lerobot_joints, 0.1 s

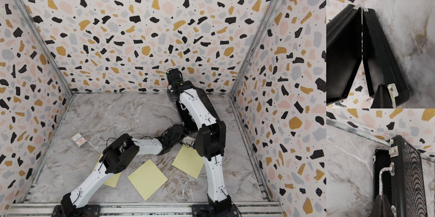R joints 21 129 129 -55 19 -4, 547 -156 205, 63 -11 -76, 20 -93 31, 0. L joints -55 147 101 25 -9 85, 422 -226 42, 67 -64 -37, -29 22 -93, 0. Camera -125 -54 887, 64 -2 -77, -1 -100 2
{"right_j1.pos": 21.0, "right_j2.pos": 128.7, "right_j3.pos": 129.2, "right_j4.pos": -55.0, "right_j5.pos": 19.4, "right_j6.pos": -4.0, "right_grip.pos": 0, "left_j1.pos": -54.9, "left_j2.pos": 147.3, "left_j3.pos": 100.7, "left_j4.pos": 24.6, "left_j5.pos": -9.3, "left_j6.pos": 85.1, "left_grip.pos": 0}

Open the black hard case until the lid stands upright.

{"right_j1.pos": 22.5, "right_j2.pos": 131.6, "right_j3.pos": 124.5, "right_j4.pos": -51.7, "right_j5.pos": 25.1, "right_j6.pos": -4.6, "right_grip.pos": 0, "left_j1.pos": -54.9, "left_j2.pos": 147.5, "left_j3.pos": 100.7, "left_j4.pos": 22.4, "left_j5.pos": -9.3, "left_j6.pos": 85.1, "left_grip.pos": 0}
